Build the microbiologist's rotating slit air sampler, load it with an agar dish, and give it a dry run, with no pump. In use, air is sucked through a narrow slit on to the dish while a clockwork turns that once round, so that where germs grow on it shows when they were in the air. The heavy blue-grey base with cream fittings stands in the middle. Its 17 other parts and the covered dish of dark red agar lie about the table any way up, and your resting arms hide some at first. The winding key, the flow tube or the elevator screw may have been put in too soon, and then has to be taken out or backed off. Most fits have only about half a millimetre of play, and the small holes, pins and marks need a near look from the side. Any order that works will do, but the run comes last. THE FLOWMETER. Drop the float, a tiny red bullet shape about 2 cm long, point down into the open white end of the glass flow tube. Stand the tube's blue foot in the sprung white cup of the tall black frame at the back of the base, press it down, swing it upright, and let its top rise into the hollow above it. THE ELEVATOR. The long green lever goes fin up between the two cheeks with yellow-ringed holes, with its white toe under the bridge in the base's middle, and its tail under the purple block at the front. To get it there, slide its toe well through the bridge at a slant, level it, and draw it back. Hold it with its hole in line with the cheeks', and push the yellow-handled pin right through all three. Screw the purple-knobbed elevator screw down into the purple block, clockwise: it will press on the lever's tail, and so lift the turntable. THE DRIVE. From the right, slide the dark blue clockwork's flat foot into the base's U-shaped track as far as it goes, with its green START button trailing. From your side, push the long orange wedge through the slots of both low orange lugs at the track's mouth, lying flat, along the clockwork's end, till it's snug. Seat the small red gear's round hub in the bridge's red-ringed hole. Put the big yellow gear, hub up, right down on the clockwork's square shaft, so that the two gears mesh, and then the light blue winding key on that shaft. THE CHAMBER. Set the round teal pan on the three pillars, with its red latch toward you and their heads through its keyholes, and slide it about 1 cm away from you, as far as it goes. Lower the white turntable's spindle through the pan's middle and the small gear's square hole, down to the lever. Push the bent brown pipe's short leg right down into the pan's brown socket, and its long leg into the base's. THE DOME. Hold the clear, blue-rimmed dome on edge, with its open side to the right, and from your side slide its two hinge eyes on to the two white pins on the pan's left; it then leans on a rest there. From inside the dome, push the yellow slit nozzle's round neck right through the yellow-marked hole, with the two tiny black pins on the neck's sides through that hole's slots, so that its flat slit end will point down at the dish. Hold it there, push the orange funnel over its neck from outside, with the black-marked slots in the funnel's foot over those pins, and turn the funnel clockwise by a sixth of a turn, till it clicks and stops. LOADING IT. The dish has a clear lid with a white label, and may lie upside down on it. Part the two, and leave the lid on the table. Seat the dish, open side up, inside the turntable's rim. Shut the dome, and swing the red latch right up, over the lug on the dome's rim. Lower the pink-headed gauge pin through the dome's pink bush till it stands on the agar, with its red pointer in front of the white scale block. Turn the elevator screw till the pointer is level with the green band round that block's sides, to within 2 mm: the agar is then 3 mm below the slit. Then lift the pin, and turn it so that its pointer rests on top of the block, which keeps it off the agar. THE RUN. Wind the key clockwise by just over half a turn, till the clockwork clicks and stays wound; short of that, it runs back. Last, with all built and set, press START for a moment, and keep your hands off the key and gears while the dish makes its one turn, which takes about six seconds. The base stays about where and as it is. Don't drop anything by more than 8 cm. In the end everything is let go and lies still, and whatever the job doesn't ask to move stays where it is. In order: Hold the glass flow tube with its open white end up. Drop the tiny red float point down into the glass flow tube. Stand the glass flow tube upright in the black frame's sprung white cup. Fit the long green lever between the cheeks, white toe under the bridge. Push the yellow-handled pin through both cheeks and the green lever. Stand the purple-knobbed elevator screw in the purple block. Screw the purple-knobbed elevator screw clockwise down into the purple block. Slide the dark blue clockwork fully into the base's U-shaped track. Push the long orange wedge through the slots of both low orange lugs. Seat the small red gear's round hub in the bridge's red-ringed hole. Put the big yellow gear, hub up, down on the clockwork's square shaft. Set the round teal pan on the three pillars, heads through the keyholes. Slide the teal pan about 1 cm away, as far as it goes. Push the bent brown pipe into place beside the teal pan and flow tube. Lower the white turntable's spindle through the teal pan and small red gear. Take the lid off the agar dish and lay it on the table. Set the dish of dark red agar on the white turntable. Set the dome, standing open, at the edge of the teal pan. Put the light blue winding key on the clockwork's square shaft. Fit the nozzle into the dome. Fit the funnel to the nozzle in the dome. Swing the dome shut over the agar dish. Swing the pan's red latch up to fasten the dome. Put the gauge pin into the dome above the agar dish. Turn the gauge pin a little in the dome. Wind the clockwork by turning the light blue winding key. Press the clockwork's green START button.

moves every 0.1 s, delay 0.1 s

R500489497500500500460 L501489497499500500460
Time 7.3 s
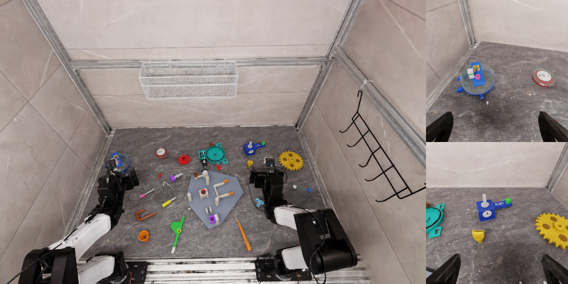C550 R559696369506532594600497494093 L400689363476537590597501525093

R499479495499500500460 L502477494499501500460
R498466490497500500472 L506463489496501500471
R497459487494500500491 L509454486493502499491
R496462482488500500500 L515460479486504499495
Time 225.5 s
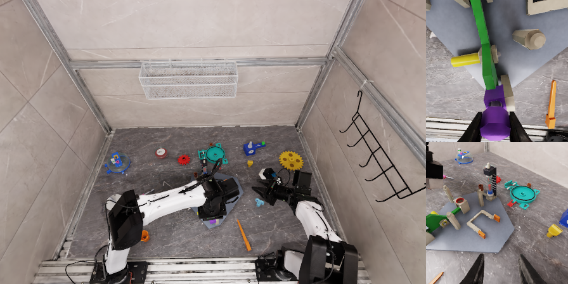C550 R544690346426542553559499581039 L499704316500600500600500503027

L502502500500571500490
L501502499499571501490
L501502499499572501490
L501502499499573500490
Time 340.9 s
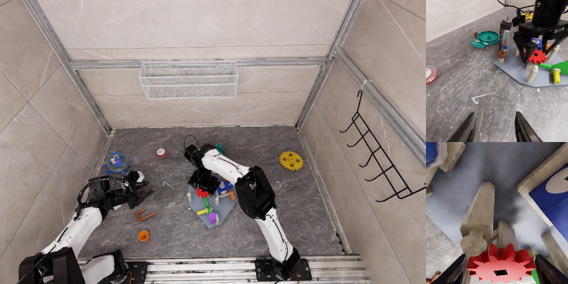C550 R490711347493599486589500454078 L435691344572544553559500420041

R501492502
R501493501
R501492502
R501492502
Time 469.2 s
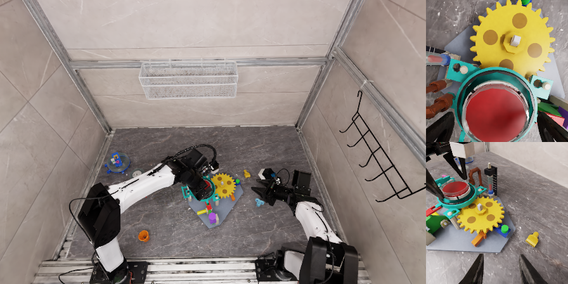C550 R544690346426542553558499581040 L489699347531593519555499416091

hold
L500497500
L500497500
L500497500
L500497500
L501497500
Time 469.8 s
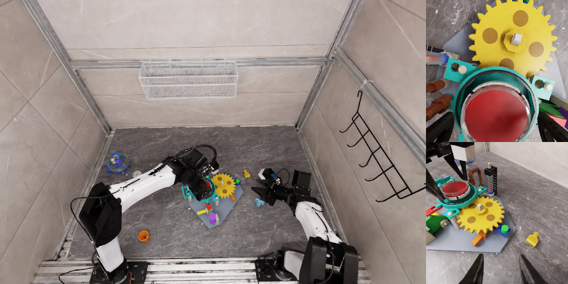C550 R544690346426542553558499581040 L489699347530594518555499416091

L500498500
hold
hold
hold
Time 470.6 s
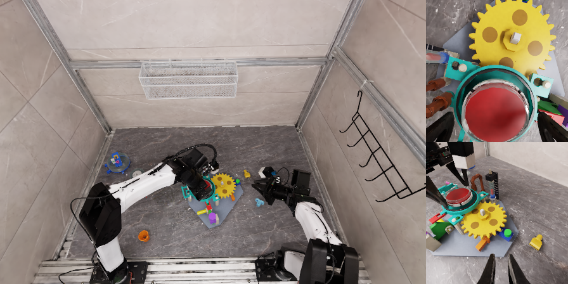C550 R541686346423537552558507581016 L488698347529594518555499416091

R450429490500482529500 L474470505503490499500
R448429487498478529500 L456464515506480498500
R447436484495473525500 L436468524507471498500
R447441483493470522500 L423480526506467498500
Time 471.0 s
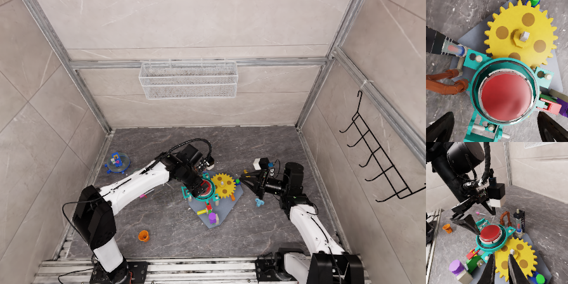C550 R525668343408515537539522589016 L482691349528593523562500422091

R451453487491471516500 L418495524504466500500
R456460490491473512500 L420501524504466500500
R465471495494479508500 L423500527506466499460
R472480498497484505500 L424496528508466498460
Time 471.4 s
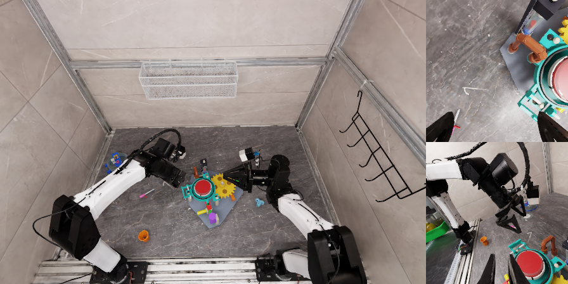C550 R508658339400501507507538592016 L456690357517593533586502448082

R484487500500491503500 L424495529509466498460
R493489501502496502500 L424496529509466499480
R498490501503499501500 L424497529509466499489
R498492502503500501500 L423498528509465500500
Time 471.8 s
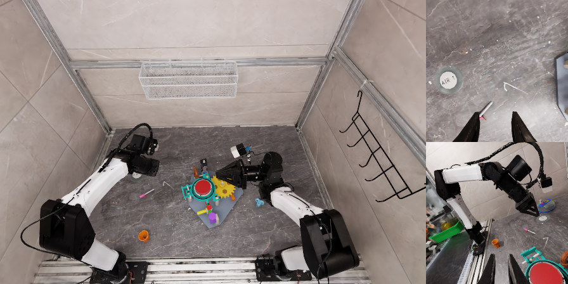C550 R503655338400499496496542591016 L431690366504591541598504482033

R498493503503501501500 L422502527508465500500
R498494503 L422506527507465500500
R498494502 L422507528506465500500
R499496502 L422503530508465501500
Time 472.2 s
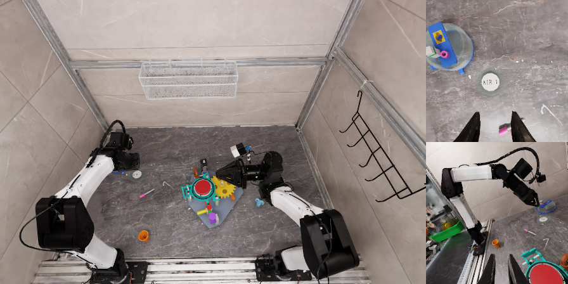C550 R503654338400498495495541591016 L406692373489590543598504518033

R499498501 L427501534510469502500
R500499501 L432503535511474502500
L451512526507482501500
L467520517503489501500
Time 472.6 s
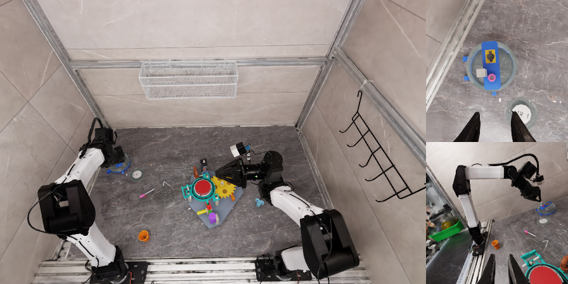C550 R503654338400498495495539592016 L384695382475588541589503546033

L483514509501494501500
L491505507502497501500
L492497506504497502500
L492494506504497502500
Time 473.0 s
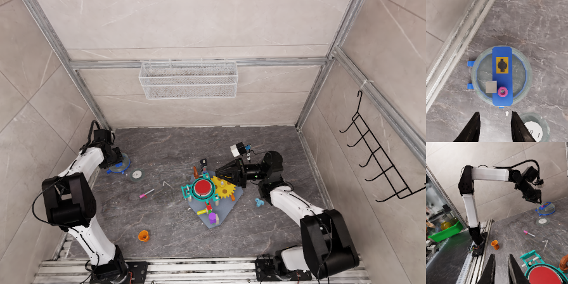C550 R503654338400498496495539592016 L380701384474589538586503551033

L492494505504497502500
L493495504504497502500
L493495504503498501500
L495497502
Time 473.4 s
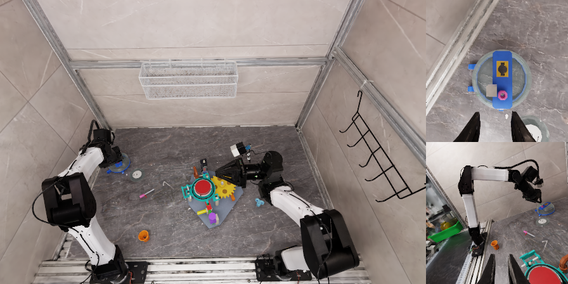C550 R503654338400498496495539592016 L379700385473587540586503552033

L497498500
hold
hold
hold
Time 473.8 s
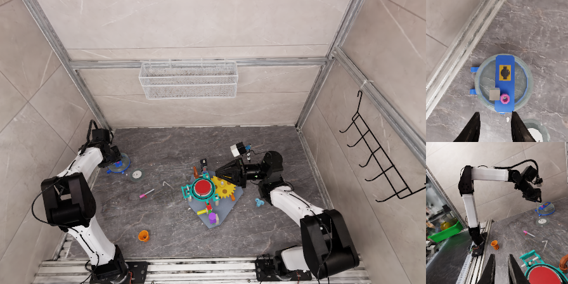C550 R503654338400498496495539592016 L378700386472587541585503553033

hold
L497505502
L494511505
L495511504
L495516505
L497518506
L497519506
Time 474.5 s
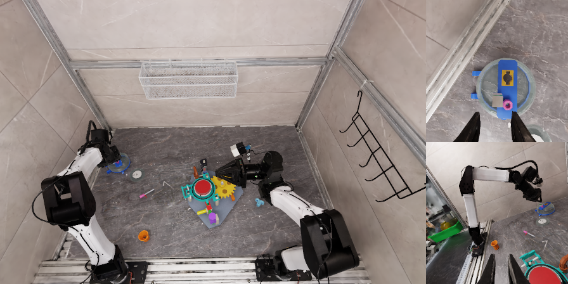C550 R503654338400498496495539592016 L376701387471586542584502554033

L497519505498502500500
L498515505498503500500
L498514505499503500500
L498515505499503499500
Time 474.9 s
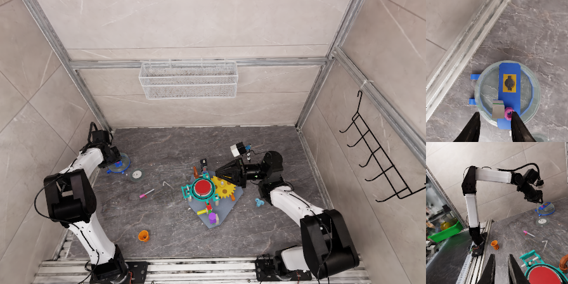C550 R503654338400498496495539592016 L375705388471586542584502554033

L498515505
L500514503498502499500
L502512502498503499500
L503509502498503499500
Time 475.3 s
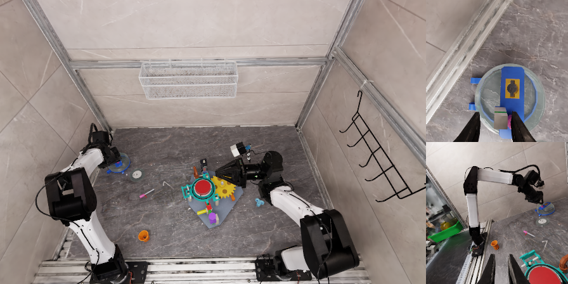C550 R503654338400498496495539592016 L373707389470586542584503554033

L503508502498503499500
L503508502498503499500
L503508502498503499500
L504507501
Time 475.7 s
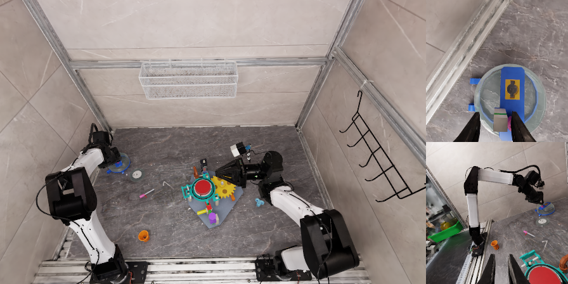C550 R503654338400498496495539592016 L373707389470586541584503554033

L503504501
L502501501
hold
hold
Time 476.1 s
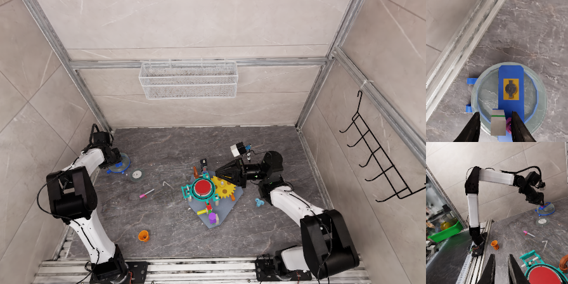C550 R503653338400498496495539592016 L374709390472587541585503552033

hold
L501500499500500500474
L501500499500500500475
L501500499500499500488
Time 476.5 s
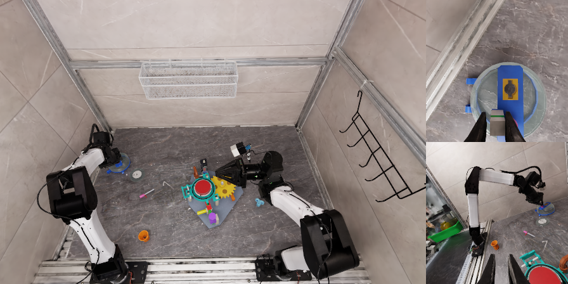C550 R503653338400498496495539592016 L374709390472587541585503552016

L500500499500499500494
L500500499500499500494
L500500499500500500494
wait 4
R492501503500502500500 L501495495498500499490
R483501506500503500500 L502489491496499499490
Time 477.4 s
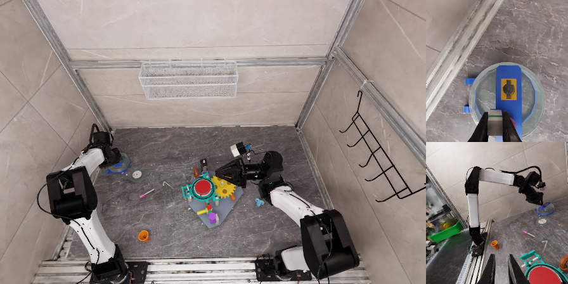C550 R503653338400498496495539592016 L374709390472587541585503552014

R478500502500501500500 L503479493497499498490
R477499500501500500500 L503470496499499498490
R485498503 L509458507508499496490
R491498506 L516449518517499494490
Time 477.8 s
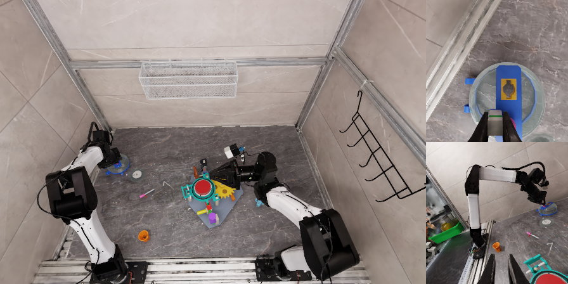C550 R497654336400498495494541591016 L374707388474589537585504552014

R496499508 L537443509525500487490
R497499507 L554438500531501481490
R497499506 L571441486532503475490
R497499506 L578445481531505472490
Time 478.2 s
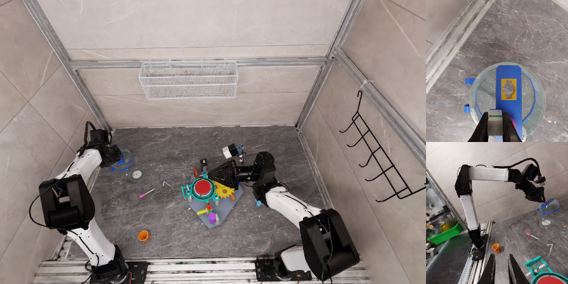C550 R496654337400498496495540591016 L384697386484585550584486552014

R497500505 L578449481529506469490
R498501503 L578451480527507467490
L578449481525509466490
L578447480524510465490
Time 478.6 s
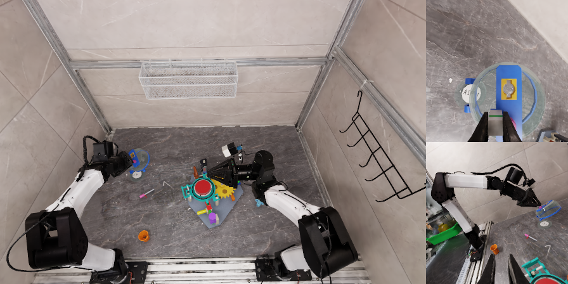C550 R495654338400498496496539592016 L408688375509574567578453542014

L579445479522512464490
L579444478520514463490
L578443477518516463490
L577442475516518463490
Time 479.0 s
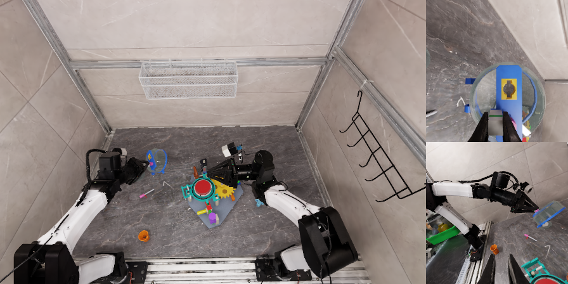C550 R495653338400498496496539592016 L432679365539556573561425526014

L577441473514520464490
L576440470512522464490
L572445470510523468490
L566450470508523472490
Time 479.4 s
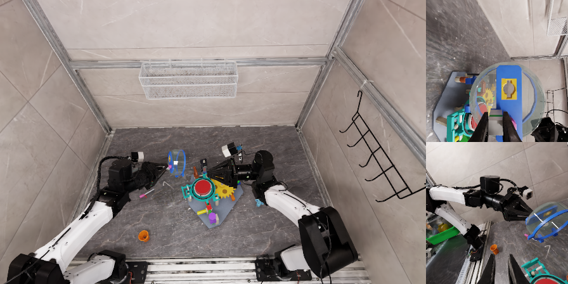C550 R495653338400498496496539592016 L456671356567536565538408513014

L552460475507519479490
L541470480505516485490
L523479489505510490490
L512482494505506493490
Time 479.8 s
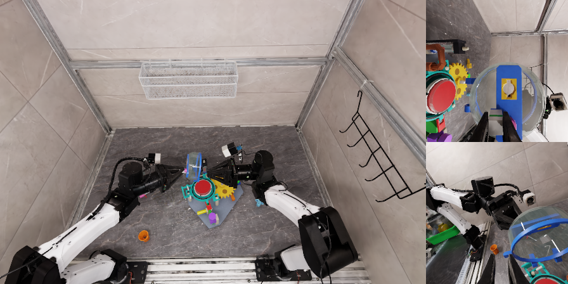C550 R495653338400498496496539592016 L472665348583524551523403508014

L505481497506503494490
L504481497507503495490
L504482498507502495490
L503482498507502495490
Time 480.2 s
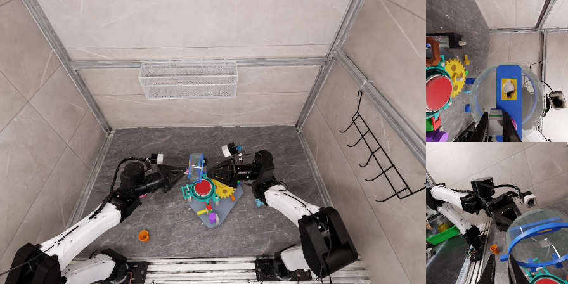C550 R495653338400498496496539592016 L474664347584522550521403508014

L503484498507502496490
L501487498505502497490
L501490498504501498490
L500494498
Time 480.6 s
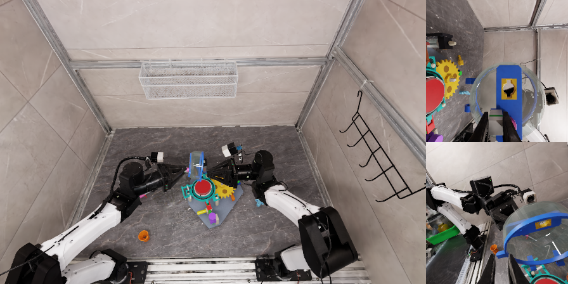C550 R495653338400498496496539592016 L474661347585518549518402504014

L500496499
L499498500
hold
hold
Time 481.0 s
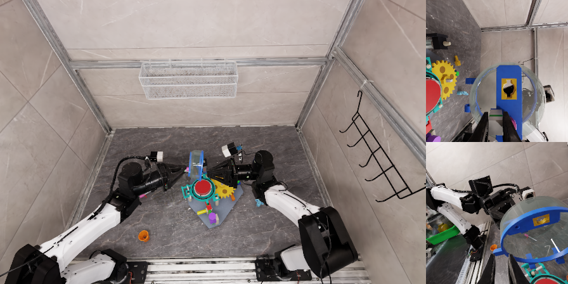C550 R495653338400498496496539592016 L474660347586516549517401502014

hold
R493500501
R487500501500499499500
R488500502
R489501503
R490502503
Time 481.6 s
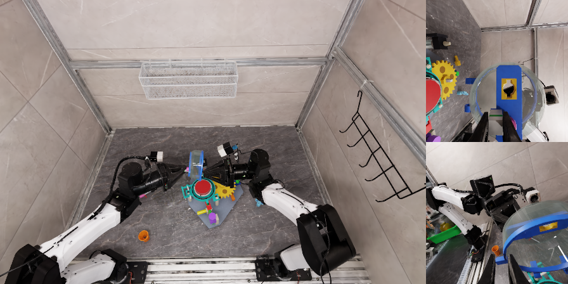C550 R492653338400498494493539592016 L474660347586516549517401502014

R489503503
R490502503
R492501504
R492500503
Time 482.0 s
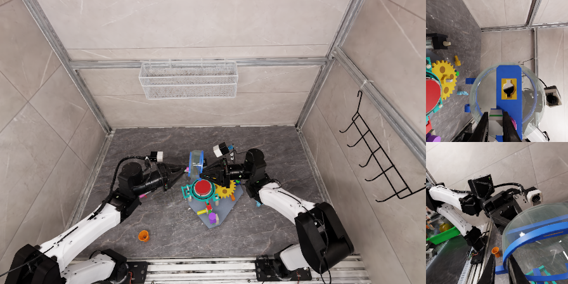C550 R488653337400499493493540591016 L474660347586516549517401502014

R492501503
R492501503
R495501503
R498501503
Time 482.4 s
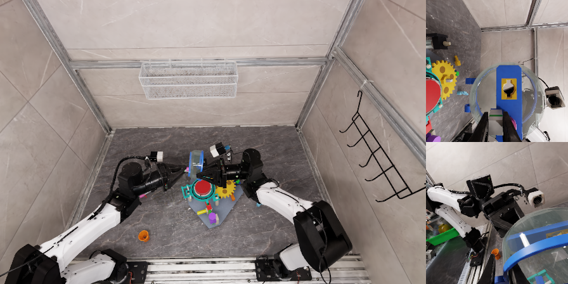C550 R486653337400499494494540591016 L474660347586516549517401502014

R500501503
R500501502
R500501502
R500501502
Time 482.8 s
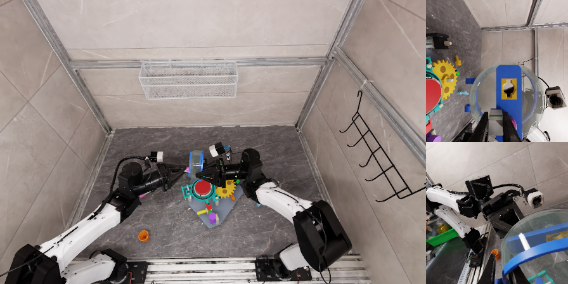C550 R485653338400499494494540591016 L474660347586516549517402502014

hold
R500501501500501500484
R500501501500500500484
R500500500500500500495
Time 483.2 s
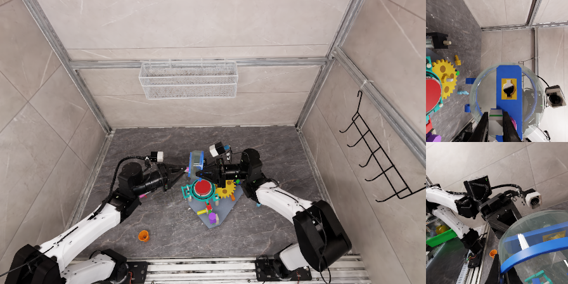C550 R485653338400499495495540592005 L474660347586516549517402502014

R500501501501500500495
R500501501501500500495
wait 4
L500500500499500500514
L500500500499500500511
L500500500499500500508
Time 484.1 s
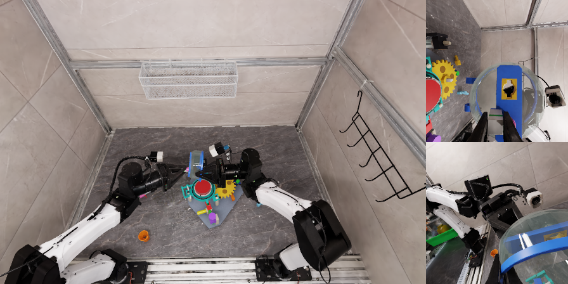C550 R485654338400499494495540592005 L474660347586516549517402502020

R501495498
R502495498
R502495498
R501495498
R501495497
R501495498
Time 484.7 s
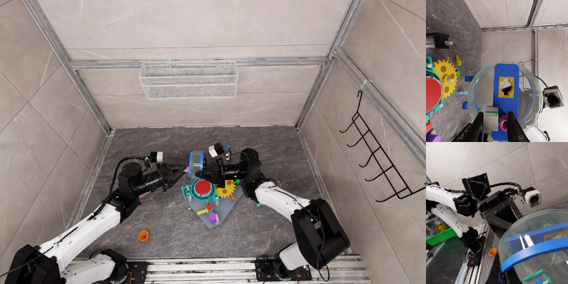C550 R485655339400500495495540592005 L474660347585516550517402503024

R501495498
R501496498
R501497498
R501498499 L500502499
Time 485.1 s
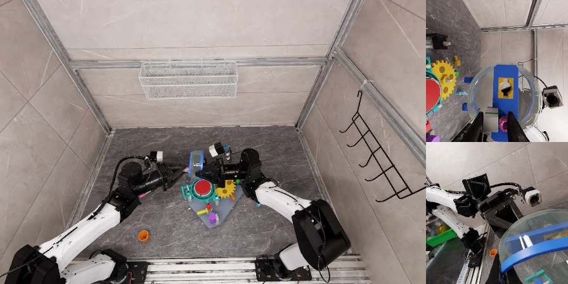C550 R485654338400499495495540591005 L474659347585516550517401502024

R500499499 L500502499
L500502499
L500503499
L500503499
L500503499
L500503500
L500503500
L500503499
L500502499
L500503500
L500502500
L500502499
L500502499
L500502500
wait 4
R497508487504492500496 L496501498
R494516474507483499496 L491500497
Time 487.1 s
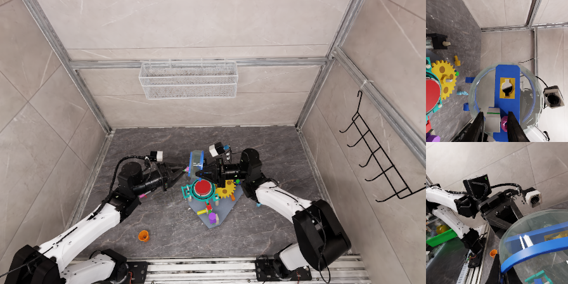C550 R485653338400499495495540592005 L474660347585516549517401502024

R488531465508476498496 L489499495
R482547461506473497496 L487498495
R482555470502478497496 L485499492501500501500
R483559476497482496496 L484492490503501500500
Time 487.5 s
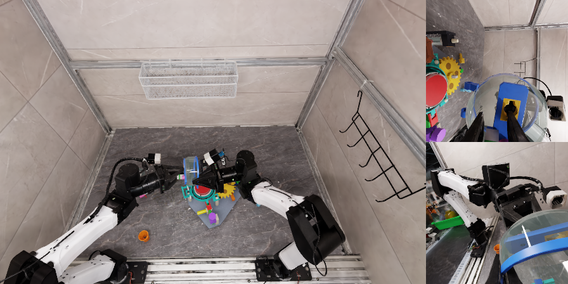C550 R482658331402499478479527594005 L471663345585519549519402506025

R489562477491486493496 L482489486515507507500
R495567479485489490496 L480489483525513513500
R500560482482491488496 L478491486534517519500
R502550488480494487496 L478492492541518522500
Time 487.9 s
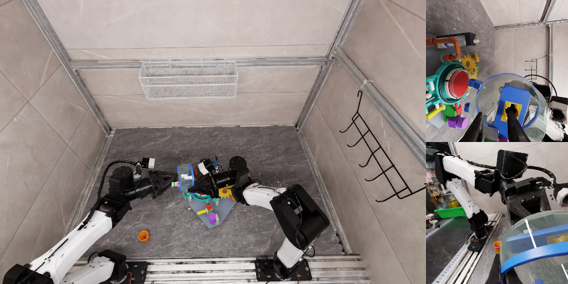C550 R478667327405500469469520593005 L464668342584526547530405499025

R502533492484496490496 L478498496541517524515
R501515495491497495496 L477509499538515526515
R501512495493498496496 L476515501536514527509
R501512496494498496496 L475518502535513527500
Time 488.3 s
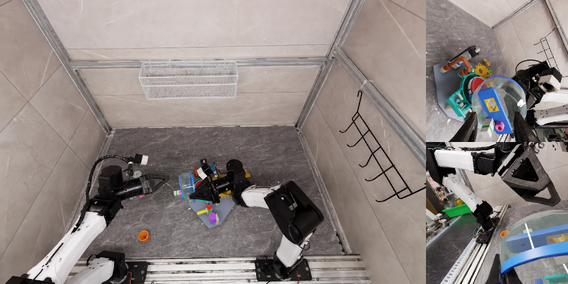C550 R478675326406503466468532589005 L456669341584529546548422461039

R500511496494498496496 L475520504535513528500
R500510497495499497496 L474521504536513528500
R500507498497499499496 L473524505536513529500
R500504499 L473527506536513529500
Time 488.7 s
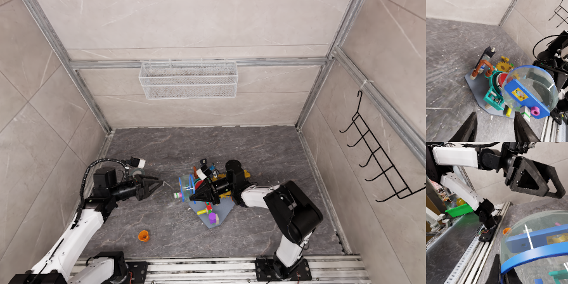C550 R478677325407504464468538587005 L447675343580536549560455434039

L474532504530511527500
R500496500 L475536502524509524500
R500495500 L480533500515506516500
R500496500 L483529499508503511500
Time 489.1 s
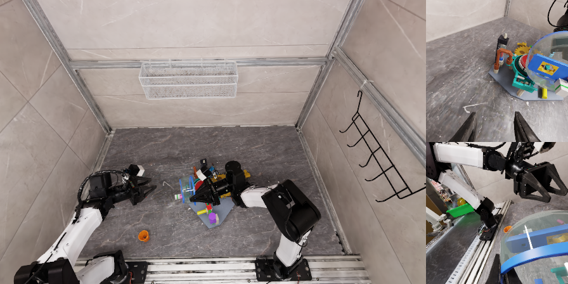C550 R478679325407504464468539586005 L438685344574541553561491421039

R500497500 L490517499505502506500
L494507500503501503500
L497502502
L498501502
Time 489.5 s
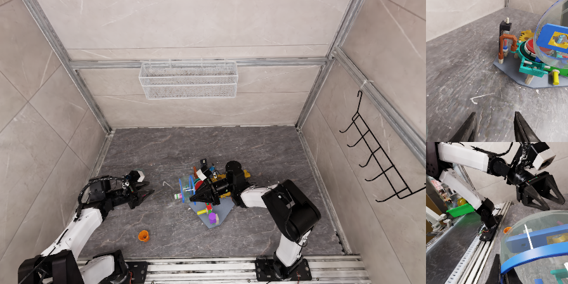C550 R478678325407503464468538587005 L436690344572544553560500420039

L498501502
L498502501
L498502501
hold
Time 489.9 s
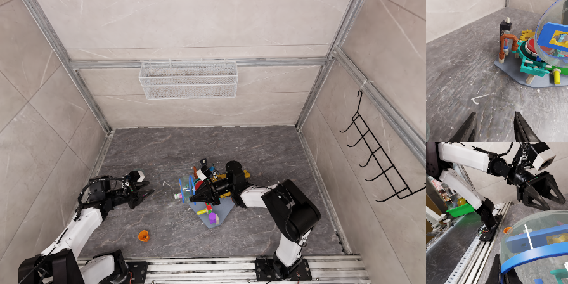C550 R478678325407503464468538587005 L435691344572544554560500420039

hold
hold
hold
R500503500499498498496
R500506500499495497496
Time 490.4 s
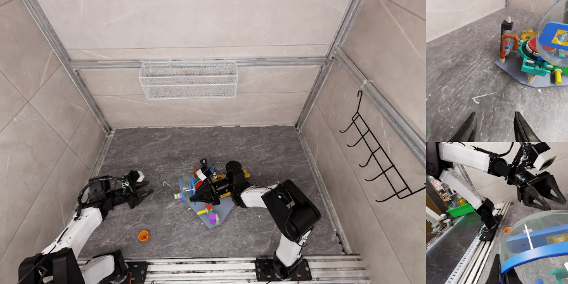C550 R478678325407503464468538587005 L435691344572544554560500420039

R500506500499494497496
R499505501500495499496
R500507501500497500496
R501506501
